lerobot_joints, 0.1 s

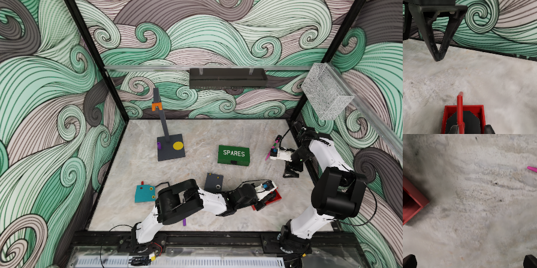R joints -15 98 77 -70 -10 -85, 304 -358 115, 6 16 -99, 94 -34 0, 93. L joints -72 124 68 41 -1 0, 181 -254 105, 31 -91 -26, -95 -32 0, 23. Camera -123 49 879, 64 1 -77, 0 -100 0
{"right_j1.pos": -15.0, "right_j2.pos": 97.8, "right_j3.pos": 77.5, "right_j4.pos": -69.5, "right_j5.pos": -9.8, "right_j6.pos": -85.2, "right_grip.pos": 100, "left_j1.pos": -71.6, "left_j2.pos": 124.2, "left_j3.pos": 67.7, "left_j4.pos": 41.0, "left_j5.pos": -1.1, "left_j6.pos": -0.5, "left_grip.pos": 25}

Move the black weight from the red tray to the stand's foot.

{"right_j1.pos": -15.0, "right_j2.pos": 97.8, "right_j3.pos": 77.5, "right_j4.pos": -69.5, "right_j5.pos": -9.8, "right_j6.pos": -85.2, "right_grip.pos": 100, "left_j1.pos": -70.9, "left_j2.pos": 126.2, "left_j3.pos": 69.8, "left_j4.pos": 39.0, "left_j5.pos": -1.4, "left_j6.pos": -0.5, "left_grip.pos": 25}
